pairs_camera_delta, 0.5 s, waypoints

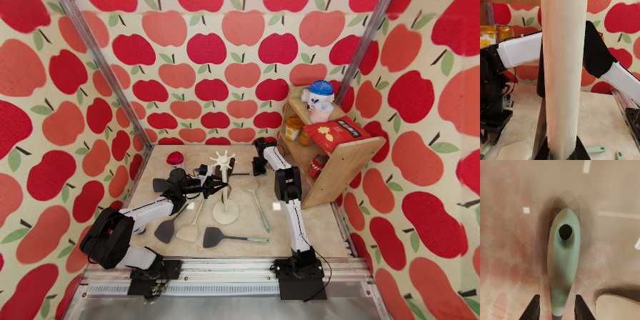R 93 75 1078, -22 56 80, 4 82 -57, 28. L -66 96 753, 99 -11 10, 15 73 -67, 18. Camera 903, 0 -64 -77

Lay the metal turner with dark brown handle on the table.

R: position x=-34 y=-60 z=-71 rotation rx=+14.2 ry=-17.6 rz=-8.1 grip=+1 | L: position x=+0 y=+0 z=+0 rotation rx=-0.1 ry=+0.1 rz=+0.0 grip=-5
